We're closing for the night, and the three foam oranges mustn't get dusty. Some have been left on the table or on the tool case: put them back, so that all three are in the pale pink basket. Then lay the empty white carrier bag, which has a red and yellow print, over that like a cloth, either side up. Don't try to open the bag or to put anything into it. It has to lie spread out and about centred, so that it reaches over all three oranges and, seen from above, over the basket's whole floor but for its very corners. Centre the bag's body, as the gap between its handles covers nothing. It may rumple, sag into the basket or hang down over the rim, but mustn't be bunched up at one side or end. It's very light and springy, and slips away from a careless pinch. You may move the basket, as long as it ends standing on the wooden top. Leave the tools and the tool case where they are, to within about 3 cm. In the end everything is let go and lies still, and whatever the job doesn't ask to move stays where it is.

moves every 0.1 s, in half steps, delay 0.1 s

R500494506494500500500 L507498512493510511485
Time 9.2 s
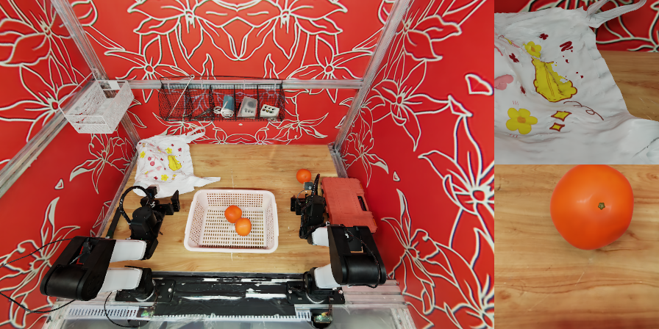C549 R564707376511545588599489493092 L413690373501514599600496499093

R503488512488498501500 L514496523488518521485
R504478520484498501500 L523490532482528531492
R504468526484496501500 L527484538483532535500
R506474522480496500500 L531494534477536538500
R505486514476496500500 L530504532475538540500
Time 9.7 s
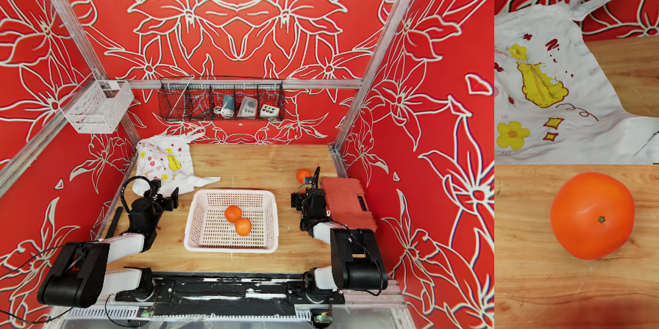C549 R564704379510551585599489495092 L415688378509522597599508489079

R503488512474496500500 L530506528473538540500
R503488512476496500500 L530506528475538540500
R505486514476496500500 L530512528473538540500
R505490514474496502500 L530516526471538540500
R505496514472496502500 L528514522471538540500
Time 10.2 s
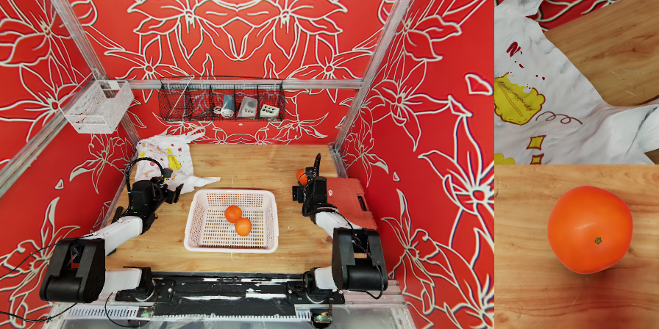C549 R565699384509562578599488498092 L421688386522541588589528464079

R503498514472496502500 L528512520473538540500
R503500514472494500500 L531514518473538538500
R505500514474494500500 L533518516473538538500
R507500514474496500500 L537520515473538538500
R505500514474496502500 L539518515473538538500
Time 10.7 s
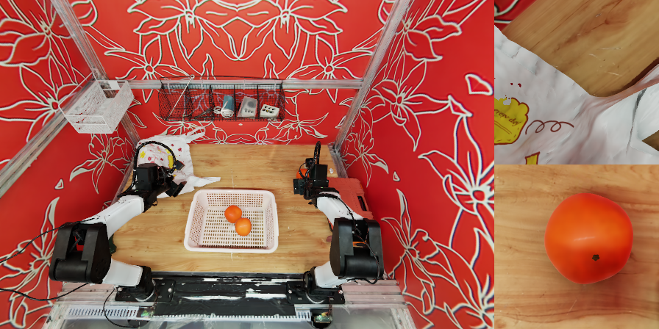C549 R566697388508571570599489501092 L425688392526558577574540445079

R505500518474496502500 L539520515473538538500
R505498518474496502500 L537520515475536538500
R507500517474496502500 L533524512475534540500
R507502515474494502500 L533528510473534540500
R505504516472494502500 L533528510473534542500
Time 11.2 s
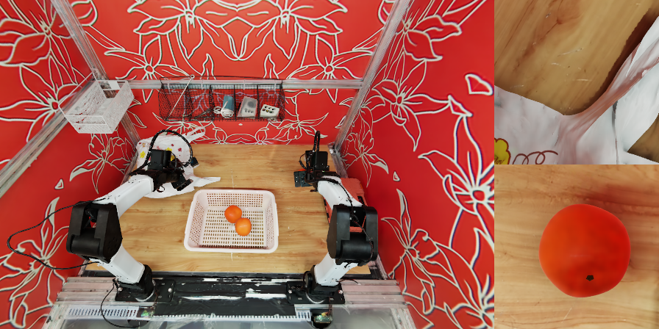C549 R567695394506580559599490503092 L434691397527575560547544423079

R505506516472494502500 L533528508473532542500
R502506506478496502500 L518524499480524530500
R502508502480496502500 L514524495480522528500
R504506500480496502500 L512520495480520526500
R505502508482496501500 L515516507484520525500
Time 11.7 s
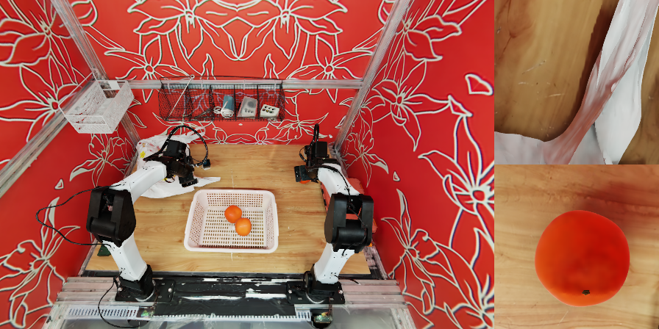C549 R568695397505587550599490506092 L439695400521586546525541412079

R504504506486498503500 L512512499487514519500
R502506500488498503500 L510514493487514517500
R502506500488498503500 L508512495487512517500
R502504506488498501500 L510508503487512517500
R505500510488498501500 L512510501487512517500
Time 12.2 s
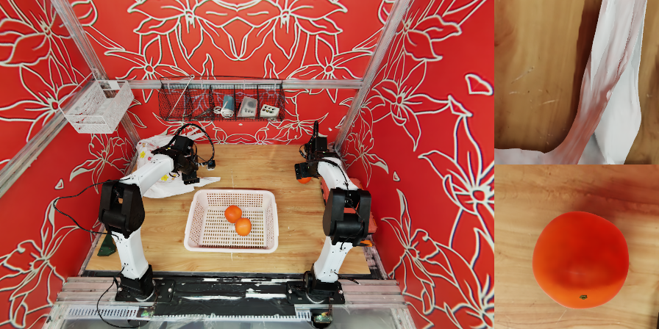C549 R568695398505589545599491507092 L442697402516590540514538409079

R505502508488498501500 L512512499487512517500
R504504502488498501500 L506512496489510513500
R504506498490498501500 L502510494491508509500
R504506496492498501500 L497506492492504507500
R504506496494498502500 L498502494494504504500
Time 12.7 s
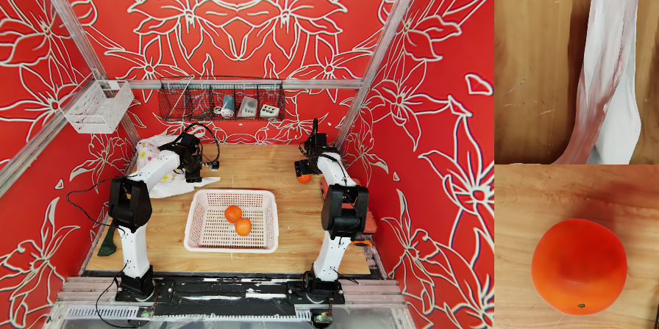C549 R568694400504591541599492508092 L444699402512593535506535406079

R504504498
R502504500
hold
hold
hold
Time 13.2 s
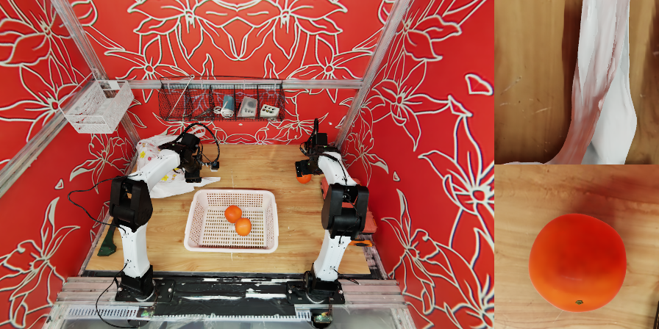C549 R569695400504592540599492509092 L444699402511594534505533406079

hold
hold
hold
R503526516 L509526509488500499500
R506552528 L517554517476502496500
R504552530 L517556515476502496500
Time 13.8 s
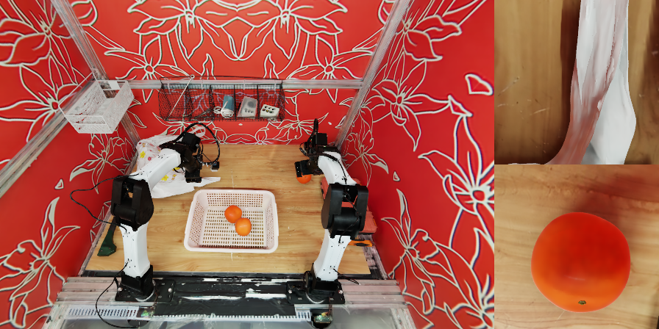C549 R569696400503592539599493509092 L444700403511594532504531405079

R505556534 L516566499469502494500
R505550534 L513556489471502494500
R505550534506500498500 L516546497475502492500
R504538524 L511534491479502492500
R502534520 L507532487481502493500
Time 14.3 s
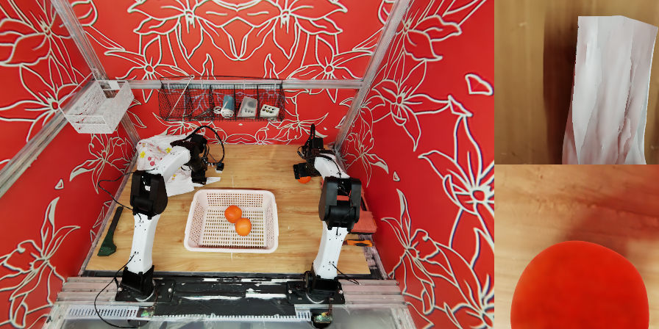C549 R570707406503593538599493509092 L448712407511598518503518402079

R501528518 L503528486483500493500
R503530516 L501528490488500495500
R501530512 L499528492488500495500
R501526512 L499524492490500495500
R501524510 L500520494492500495500
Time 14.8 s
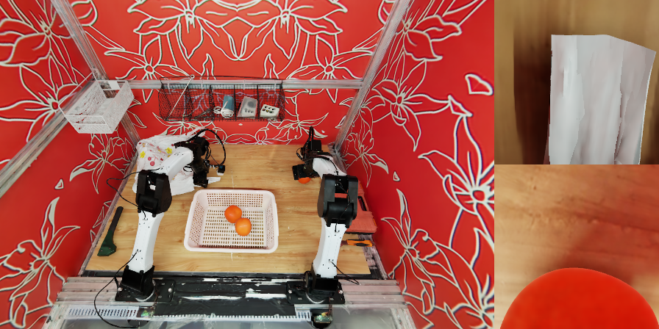C549 R570712408503592539599493509092 L449717406512599511503511401079

R501524510 L500520494492500495500
R501524510 L500520496492500495500
R501520508 L500520496492500495500
R500514506 L498514496492498495500
R500508504 L498506494494498494500
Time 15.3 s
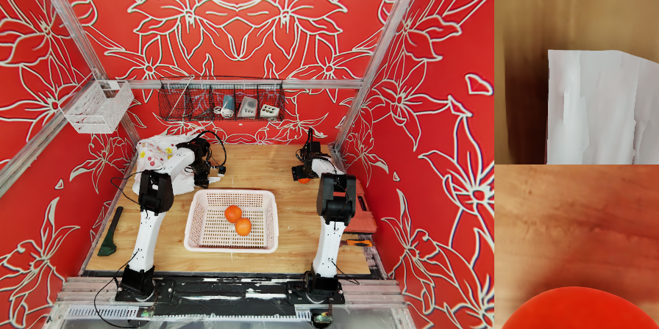C549 R570716410503592539599493509092 L449720407512599509502509400079

R500506504 L498502494496498494500
R500506502 L497502492496498494500
R500506502 L497502492496498494500
R500506500 L497502492496498496500
R500508498 L497502492
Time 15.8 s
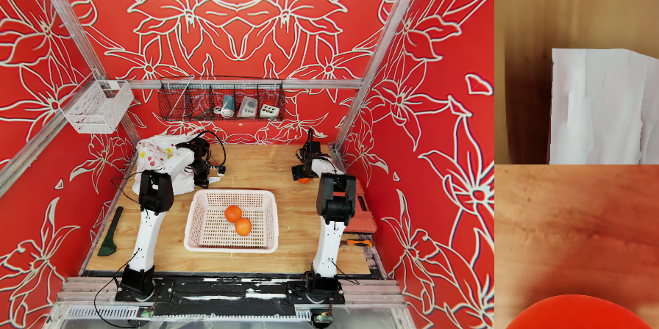C549 R570715411503592540599493509092 L449720407514599508503508400079

R500508496 L499502492
R500508494 L502500494
R502504496 L500500494
L502500496
L500500496
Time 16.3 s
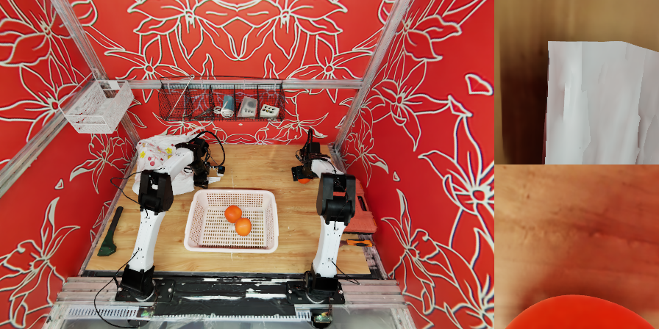C549 R570716410503592540599493509092 L449721407515599507503507400079

L500500496
hold
hold
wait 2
R500500500500500500495 L500500498498502500495
R500500500500500500495 L500500498498500500495
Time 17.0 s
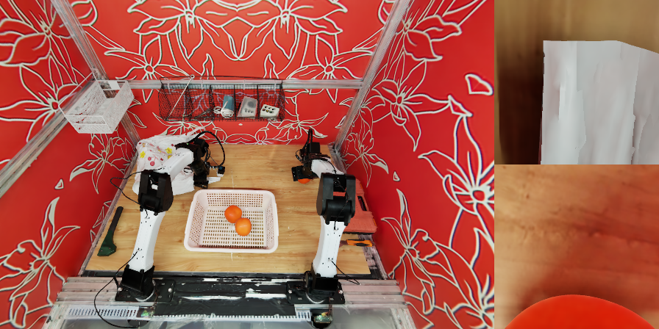C549 R570716410503592540599493509091 L448721406515599507503506400077

R500500500500500500491 L500498500500500500491
R500500500500500500491 L502498506502500500491
R500500500500500500491 L503498508504500500491
R500500500500500500491 L503498508504500500491
R500500500500500500491 L501498508504500500491
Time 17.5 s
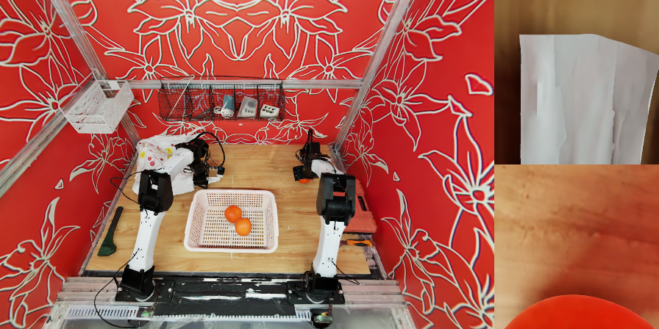C549 R570716410503592540599493509076 L448721405514599505503505400063

R500500500500500500491 L501498508504500500491
R500500500500500500491 L500498506502500500491
R500500500500500500491 L500498506502500500491
R500500500500500500491 L500498506502500500495
R500500500500500500495 L500498504502500500495
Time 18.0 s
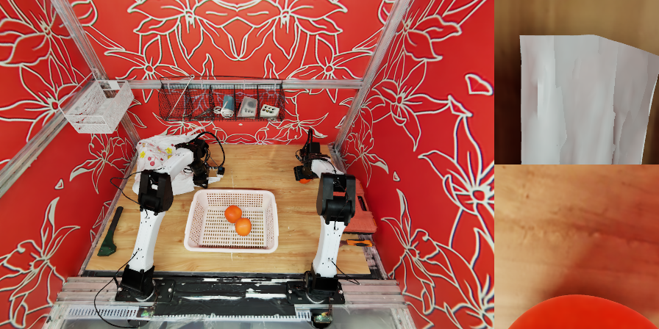C549 R570716410503592540599493509069 L448721405514599505503505400057

R500500500500500500495 L500498504502500500495
R500500500500500500495 L500498504502500500506
R500500500500500500506
hold
hold
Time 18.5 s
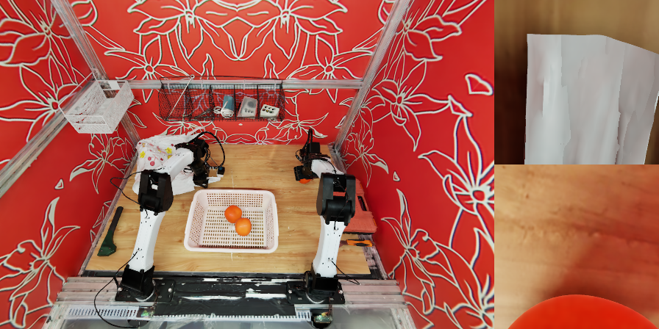C549 R570716410503592540599493509069 L448721406515599506503505400057

R495472492 L530492502504500496500
R493442486 L560486503505500492500
R495430484 L569484505505500490500
R495402482 L585486504509500485500
R491378485508500499500 L588498501507498481500
R491378487510500499500 L574508498503496482500
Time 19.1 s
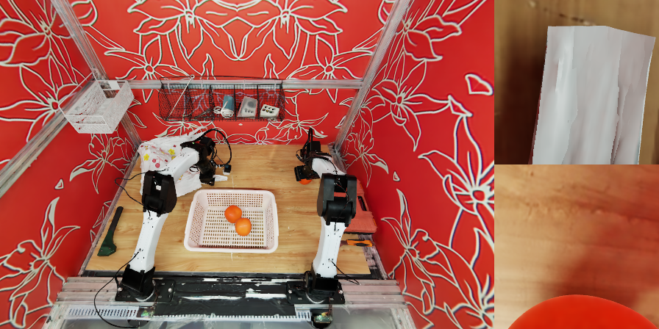C549 R570713407503593536599493509069 L459717407519598512502511401057

R482380475510500499500 L578508500504494480500
R475390462506500500500 L584508502506494479500
R475406460 L576510502505494482500
R468414448506502504500 L584508502506494479500
R465420440508502505500 L589508505508494477500
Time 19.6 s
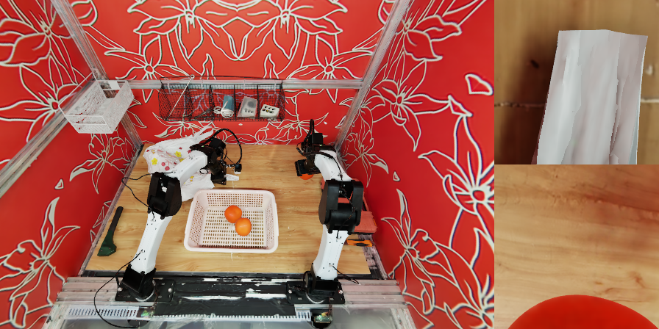C549 R567697402503593538599492510069 L473716407528594518504517402057

R467432440509502507500 L579512506506494479500
R461442435509500507500 L583514506506496477500
R457452431507500510500 L589516505506496477500
R459464435507500510500 L579518506504496480500
R455460437509500509500 L585516506506496479500
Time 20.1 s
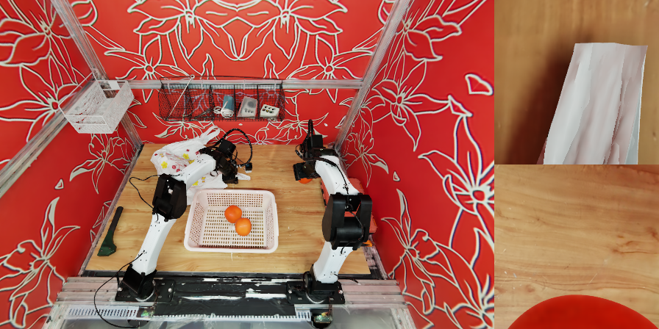C549 R561690390501592539599494510069 L488715408537589525508523403057

R457462439509502509500 L585508510508496479500
R458464443509500509500 L581500514510494477500
R469466462509502509500 L561496515509496481500
R475470468509502507500 L551498514507496483500
R478476470507502508500 L545500515507496485500
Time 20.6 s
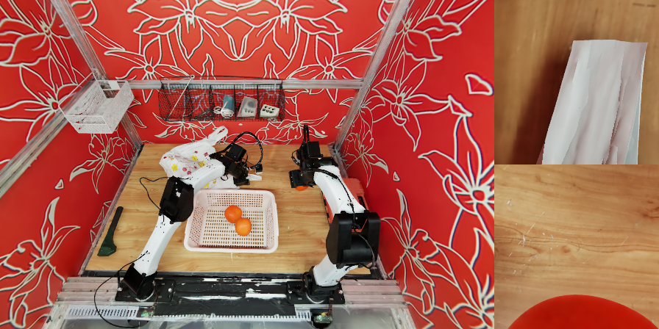C549 R554686380499591541599497510069 L502716407545585529510527404057

R475478466507500508500 L543504513505496486500
R478474472509500507500 L539504511505498488500
R480474475508500505500 L537504509505498490500
R480476479506500506500 L537506507505498490500
R483478481506500506500 L535506507503498490500
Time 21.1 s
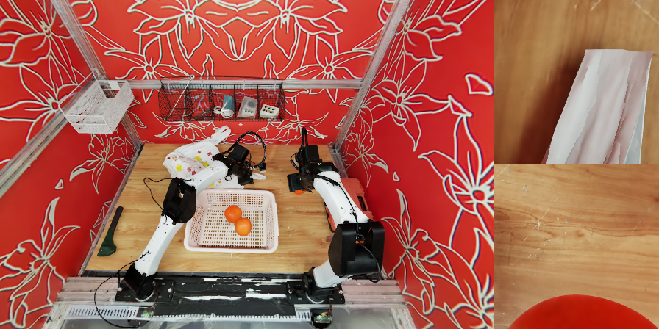C549 R551685375497591542599498511069 L508715409549581532514530405057

R484478479506502506500 L531508510503498492500
R486478477506502506500 L529508510503498492500
R487478483506500506500 L523510506504498494500
R491480489504500504500 L518510505502498494500
R493484490 L514510505
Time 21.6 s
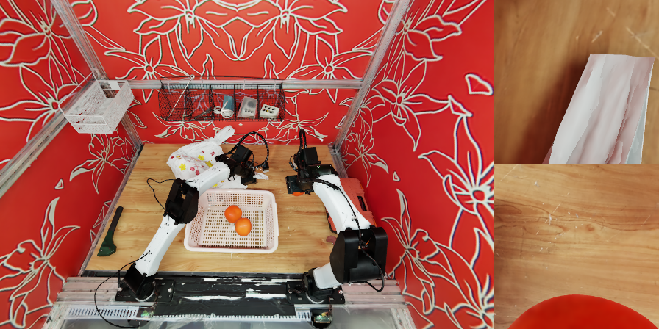C549 R549684373496590543599499510069 L511715409551579534515531406057

R493484492 L508512505
R493484492 L509512507
R494484494 L509512507
R496484494 L506510506
R496486496 L504508504
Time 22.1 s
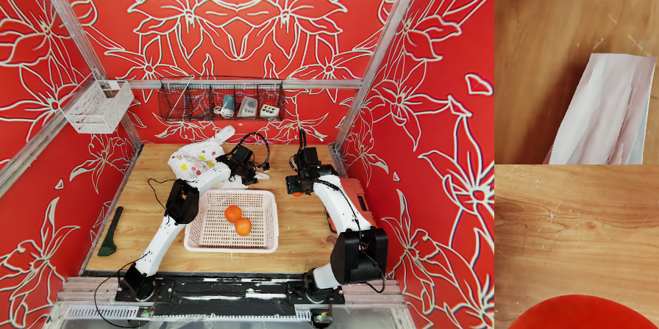C549 R549683372496590544599500510069 L512715410551579534516531406057

R496492498 L504504502
L502504500
L502504498
hold
hold
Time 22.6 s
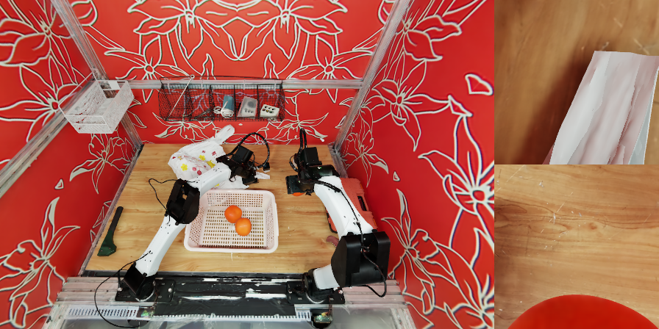C549 R549682371495590544599500510069 L512716410552578535516531406057

hold
hold
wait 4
L500502498500502500536
L500502498500502500536
L500500498500502500521
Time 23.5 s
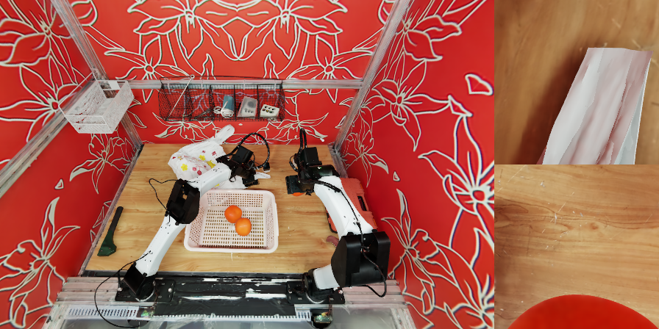C549 R549682371495590544599500510069 L512716410552578534516531406082

hold
L496498500
L496498502
R482500495502490498500 L490468497498496498500
R461500489502480496500 L485438493496494494500
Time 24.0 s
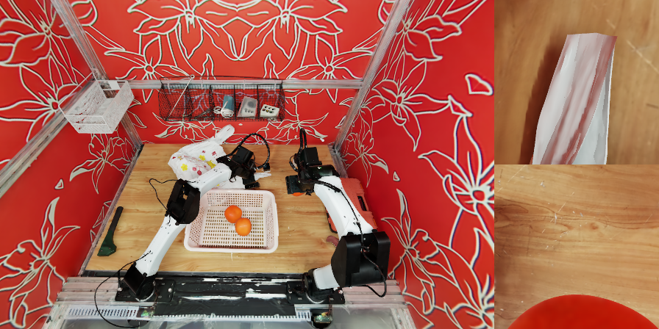C549 R548682371495590544599500511069 L513716410552578534516530406092

R447500484502472494500 L481412487491490491500
R444500478503468492500 L477382484491488487500
R446500476503466492500 L469358486493486483500
R448502474503466492500 L463352489493484483500
R444504472503464490500 L447368490488480479500
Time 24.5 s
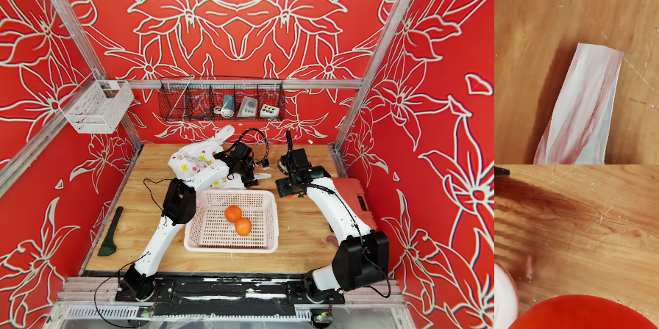C549 R537682369489589544596498528069 L511706407554578532520524405092

R440508470501462488500 L435386487482478477500
R452508476501468490500 L439412487482480479500
R452508476501466488500 L433420491482478477500
R448508474503464488500 L427424489480476473500
R454508477501468488500 L439432491484478475500
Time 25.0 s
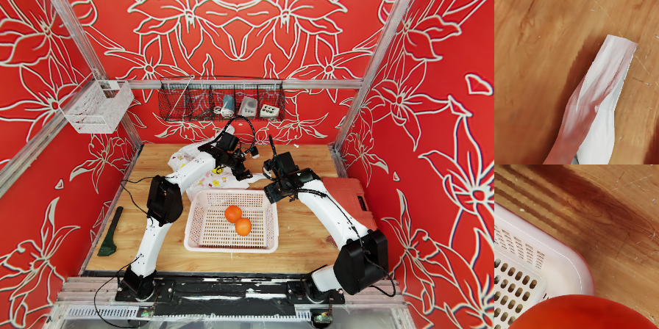C549 R524682364482589542587494550069 L500693405558576530534511406092

R450508478501468488500 L436424497488478471500
R450508480503466488500 L434418499489476467500
R455506483503470488500 L442426496492480471500
R449504484503468488500 L434422501492478469500
R445502486503466488500 L432420501490478469500
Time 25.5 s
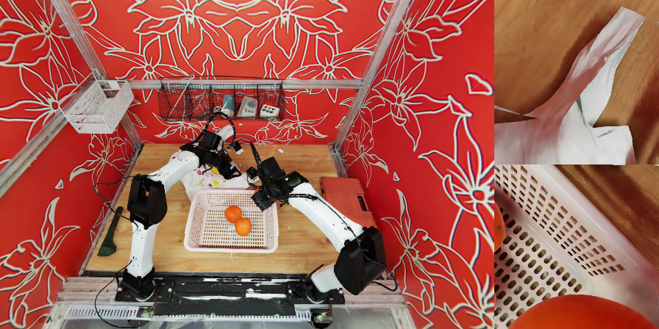C549 R511682358476590538571490569069 L485688404564571529549492413092

R453504490503470488500 L442428496490480473500
R451506486503468486500 L434428497490478471500
R448506482503466486500 L429432491490478469500
R455506485503470488500 L439438489490482473500
R453506484503468488500 L433436491490480471500
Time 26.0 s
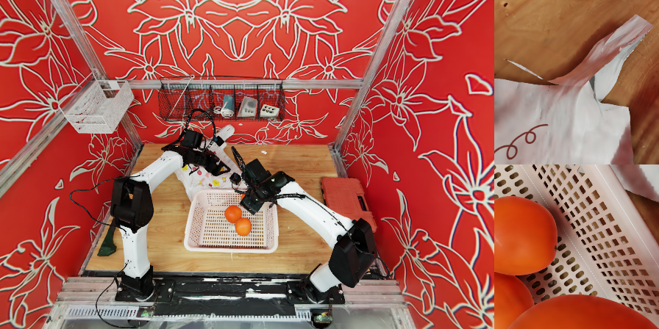C549 R500682355473590534556486582069 L472684404569566531558476422092

R448506482503464486500 L431438489490480471500
R453506486503468488500 L439444485490482475500
R444508480503464486500 L433446485490478471500
R440510478503460486500 L430448481488476469500
R455508483503468488500 L449452484492482475500
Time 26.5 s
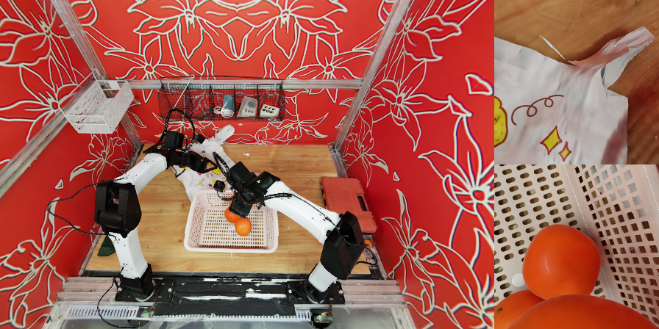C549 R488682352470591529536482592069 L458680402573560534564459435092

R450510482503466488500 L443452486490480473500
R448510478503462486500 L439454483490480471500
R457508485501470488500 L452460482492484477500
R456518481501464486500 L439460483490480475500
R460528479501462486500 L436460481490480473500
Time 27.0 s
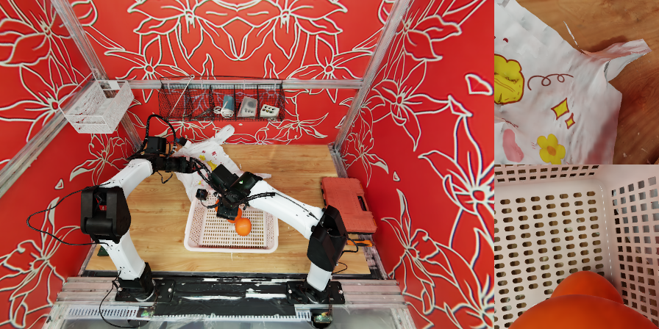C549 R476682348469592525514478597069 L445679400576553538565443450092

R469526482499468488500 L450464478492484477500
R469548482499472490500 L442464480492482477500
R469564482499478492500 L444464478492482475500
R471564488500482494500 L450466478492484477500
R479586490498488494500 L446468480492484477500
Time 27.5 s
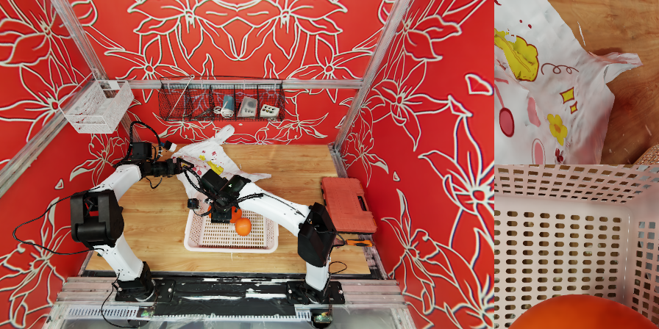C549 R469687345470593521497477597069 L433679397577547542562429466092

R490596495498494496500 L448466480492484479500
R496600498 L450470478492484479500
R494578500 L462468481495488482500
R492564503 L469470482497490484500
R490554503 L475470484499492486500
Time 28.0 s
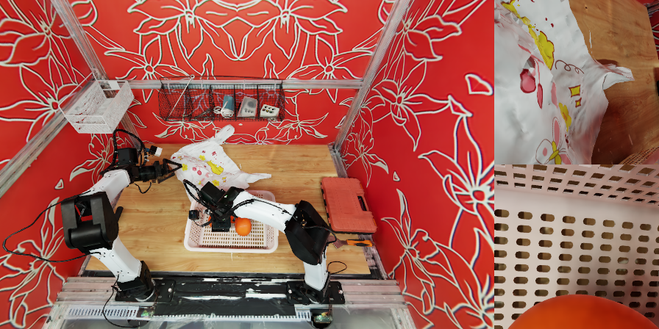C549 R468703344471594519494478597069 L423679394578542547556419480092

R496554500 L475472484497492488500
R498556498 L475472486499492490500
R500550496 L481470485501494492500
R502544496 L485472485499496492500
R502540496 L487474485502496494500
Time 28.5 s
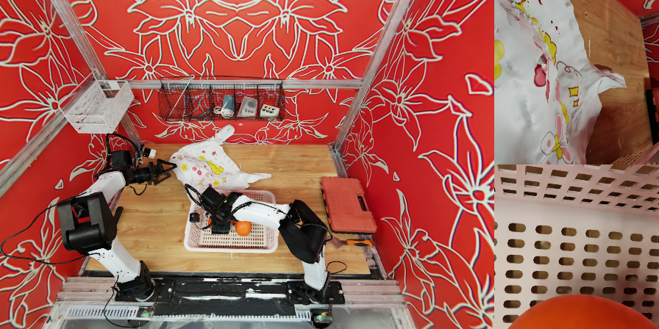C549 R467709345470593520494477597069 L418679393577539550552416486092

R504540496 L487474487500496494500
R506542494 L487476485500496494500
R508544493498496496500 L487476485500496494500
R508538493498496494500 L491478487
R506530494 L497478486
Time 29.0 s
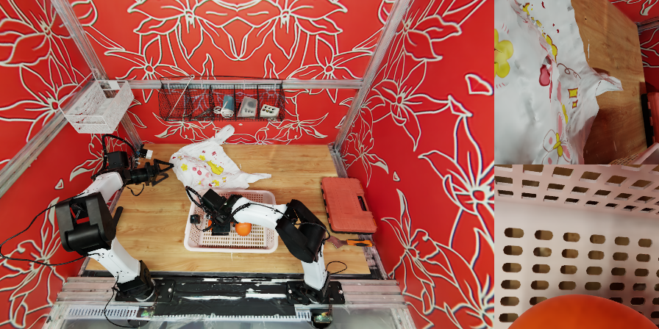C549 R466712345469593520494477597069 L415678393577538551550414488092

R506524494 L499478486
R508522493 L499480486
R508520493 L499478488
R508520493 L499480490
R508520493 L500488494
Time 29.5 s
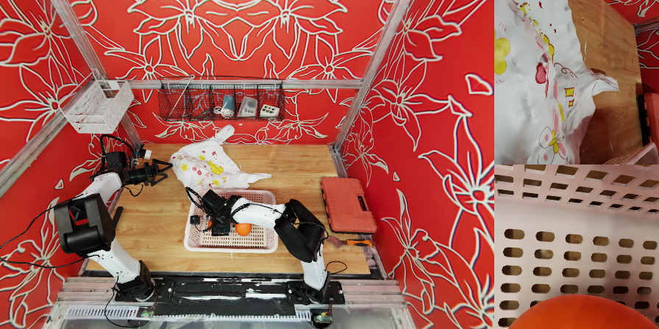C549 R466713345470593520493477597069 L415677392577537551549414488092

R506516494 L500496496
R504510496
R502504498
R502504498
R502502498
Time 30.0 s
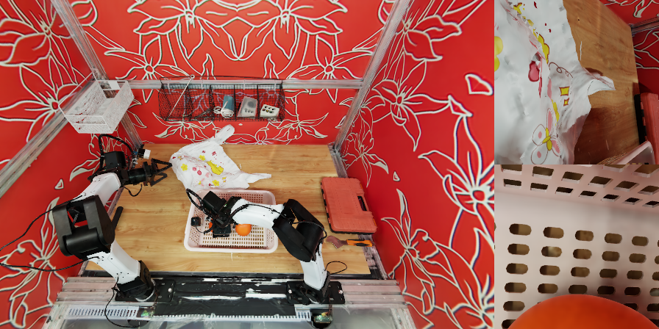C549 R467715344471594519492477597069 L415675391578537551549414488092

R502502498
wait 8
R502500498500500500523
R502500498500500500523
R502500498500500500514
hold
hold
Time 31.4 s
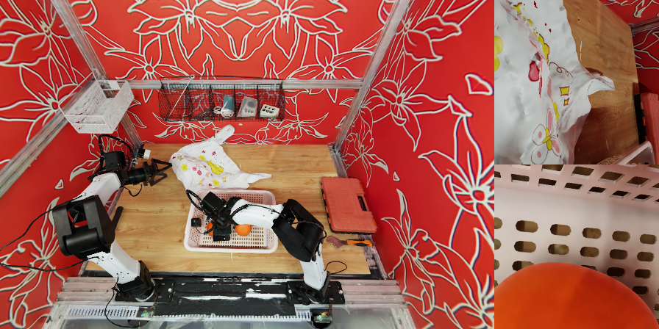C549 R467716344471594519491478597091 L415675391578537551549414488092

hold
R504452500
R510408495
R514366499
R514330505505502508500
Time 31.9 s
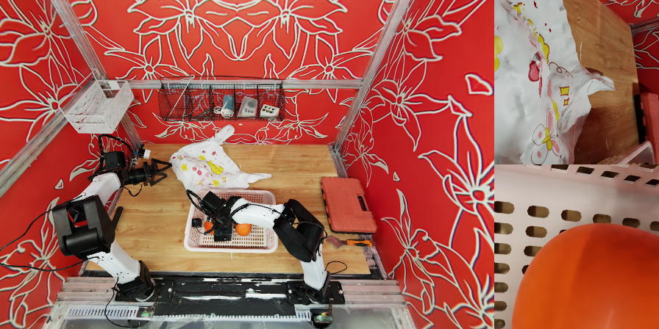C549 R469713343474595517491480598091 L415675391578537551549414488092

R532346524497504512500
R553380536487504513500
R570432555475508514500
R571462559469508516500
R547474543473502518500
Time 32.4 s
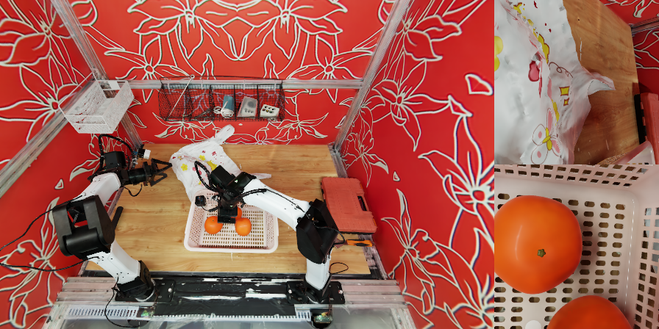C549 R476690351467593514498484599091 L415675391578537551549414488092

R535484541473500520500
R530492546474498522500
R530496550474500522500
R523492538481500519500
R518488529483498517500
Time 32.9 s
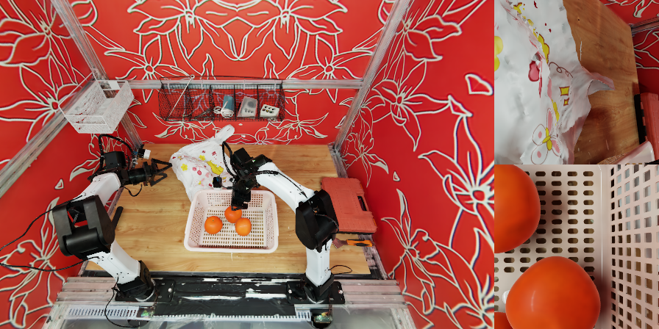C549 R485690362458591501505502600091 L415675391578537551549414488092

R514484523487496517500
R510484525487498515500
R516488525489500513500
R514490521491500511500
R511490515493498511500
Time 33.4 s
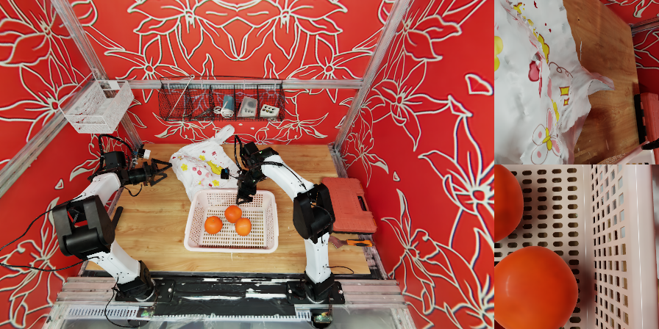C549 R489691368452587494506510599091 L415675391578537551549414488092

R507488514493498511500
R507488515493500509500
R509488517493500509500
R509488515495500508500
R507490508496500506500
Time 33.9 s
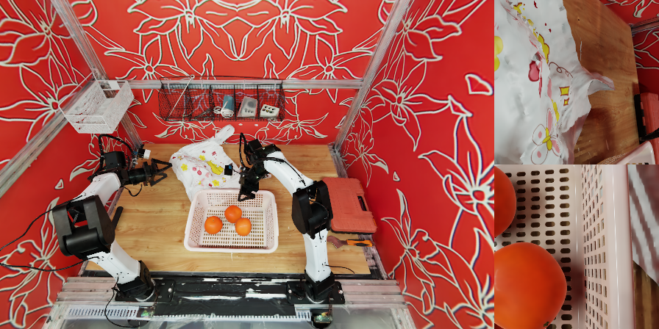C549 R491691371448585491505514599091 L415675391578537551549414488092

R502488504496500506500
R498488502
R498488502
R500490504
R500490504
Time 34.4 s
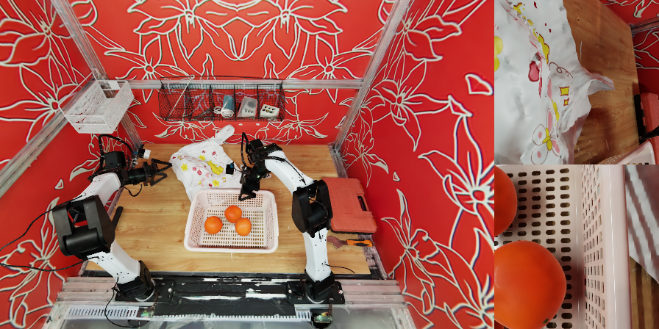C549 R491691371447584489505516599091 L415675391578537551549414488092

R500490504
R500494504
hold
hold
hold
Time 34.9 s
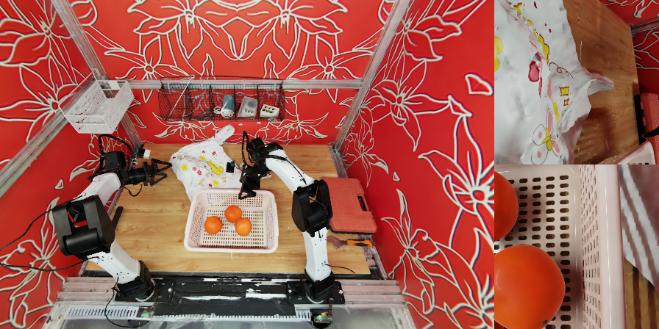C549 R491689372446583489505516599091 L415675391578537551549414488092

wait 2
R500520500502500500495
R500538500502500500495
R502550498500500498491
R500536502502500500491
R498528506504500500491
